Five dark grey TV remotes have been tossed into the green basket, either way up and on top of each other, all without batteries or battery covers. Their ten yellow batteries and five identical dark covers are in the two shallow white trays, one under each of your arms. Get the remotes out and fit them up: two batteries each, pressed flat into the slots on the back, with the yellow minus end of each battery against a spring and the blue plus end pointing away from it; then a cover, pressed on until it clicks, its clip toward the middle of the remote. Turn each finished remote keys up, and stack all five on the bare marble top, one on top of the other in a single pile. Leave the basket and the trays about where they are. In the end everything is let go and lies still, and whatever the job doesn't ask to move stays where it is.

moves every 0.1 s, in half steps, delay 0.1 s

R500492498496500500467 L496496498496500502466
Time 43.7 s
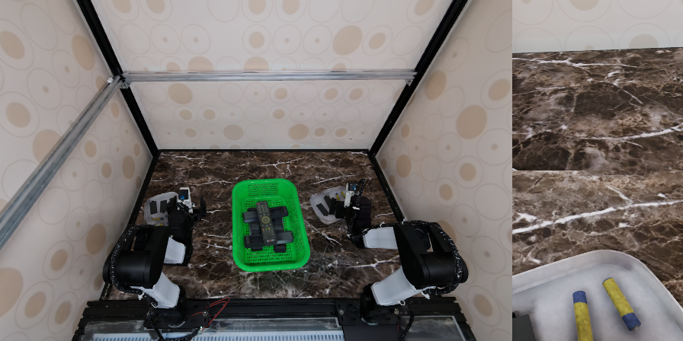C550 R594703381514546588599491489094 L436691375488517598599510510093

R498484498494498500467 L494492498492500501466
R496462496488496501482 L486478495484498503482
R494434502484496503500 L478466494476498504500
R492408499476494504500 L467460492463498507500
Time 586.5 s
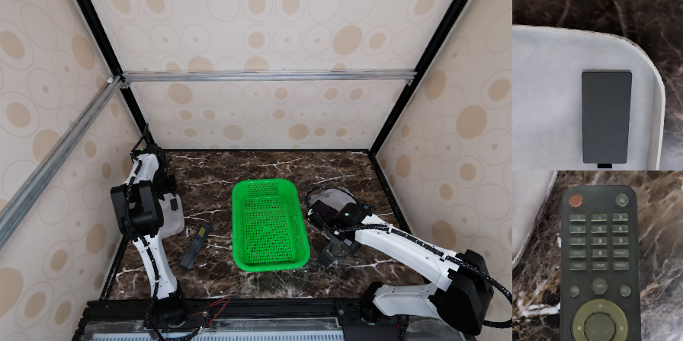C550 R578686335542582539566502425074 L411704383499600504593499536039

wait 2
L500512498
L502524498
L504546498
L505564492496502500500
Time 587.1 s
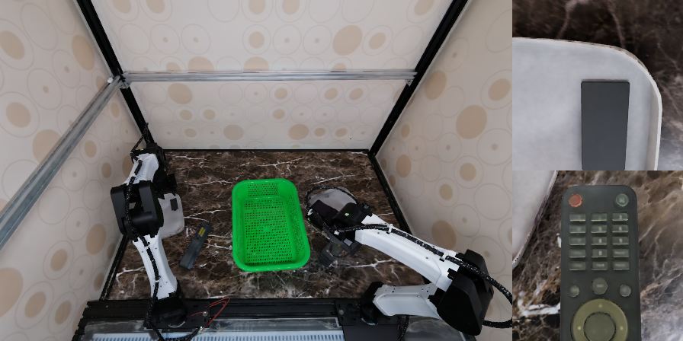C550 R578686335542582539566502425074 L411706384499600505593499536039

L507566492494502500500
L506560496494502500500
L504550498
L504542496494502500500
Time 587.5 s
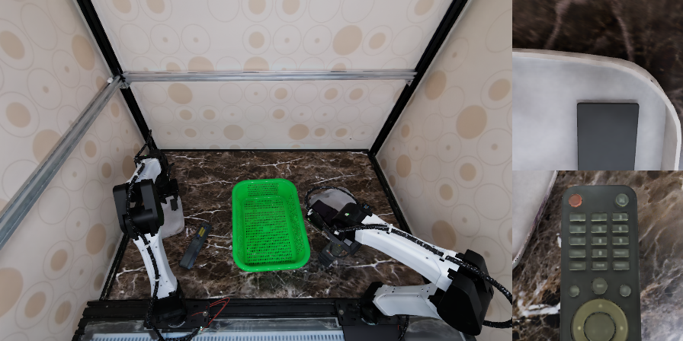C550 R578686335542582539566502425074 L411714384499600504593499536039

L505538492494502500500
L505532490494502500500
L505530490494502500500
L507530488492502499500
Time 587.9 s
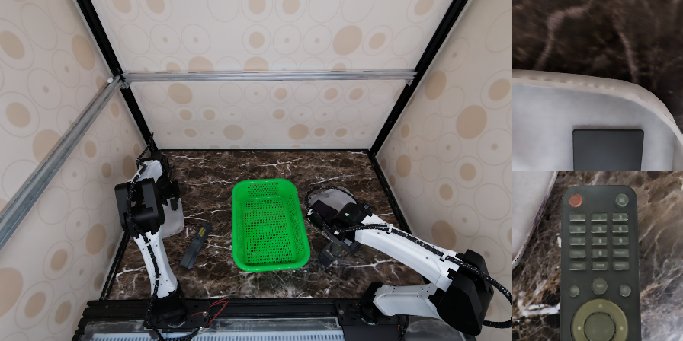C550 R578686335542582539566502425074 L411717384499600503593499537039

L507534488492502499500
L507530486492502499500
L505526488492502499500
L505520486494502500500
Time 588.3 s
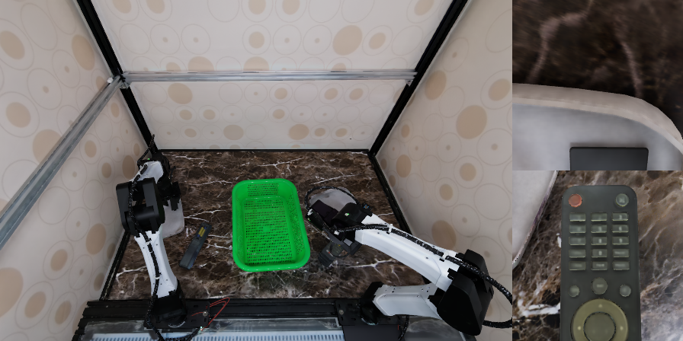C550 R578686335542582539566502425074 L411719384500600502593500537039

L505518486494502500500
L507514488
L507514486494502500500
L507514486494502500500
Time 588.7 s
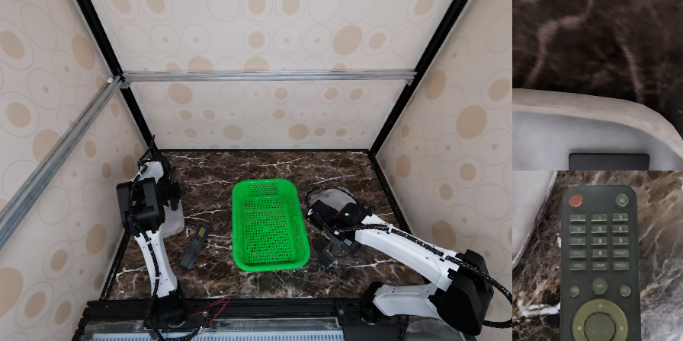C550 R578686335542582539566502425074 L411720384500600502593500537039

L505514486
L503510490
L502506496
L502504498
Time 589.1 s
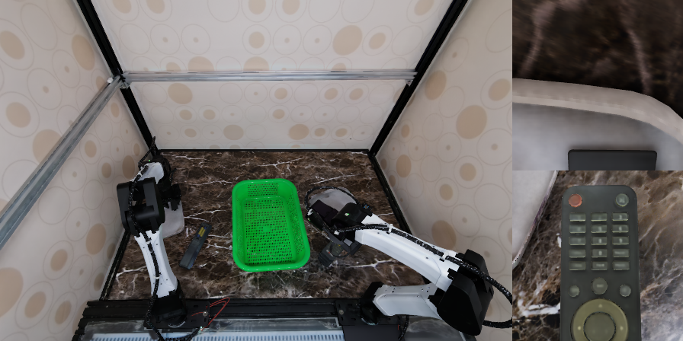C550 R578686335542582539566502425074 L412721383500600500593500536039

L502504498
L502504498
L502504498
L502504498
L502504498
hold
L502504498
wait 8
L500502498498500500481
L500502498498500500482
L500500498498500500489
L498500498498500500495
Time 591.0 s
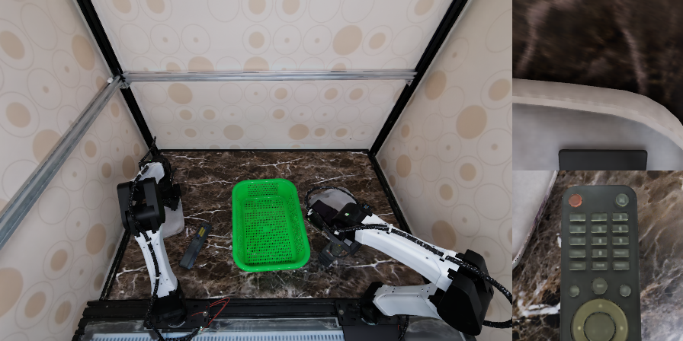C550 R578686335542582539566502425074 L412721383500600500593500536027

L498500498498498500495
L498500498498498500495
L498500498498500500505
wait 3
L498488498
L498476498
L498470498
L498466498
L498450498
L496434502
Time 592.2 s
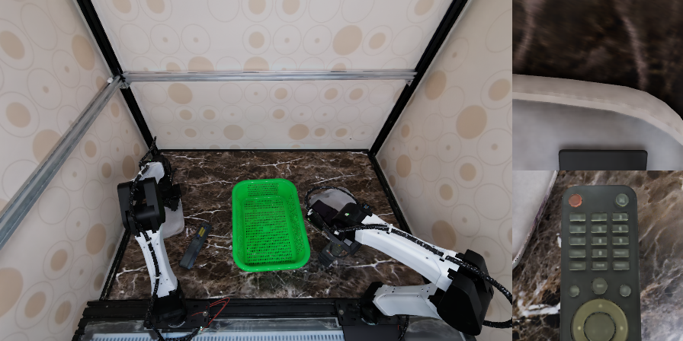C550 R578686335542582539566502425074 L412720381501600497593500536027

L502416502506502500500
L506406500510506503500
L523406484512516503500
L538400471518524503500
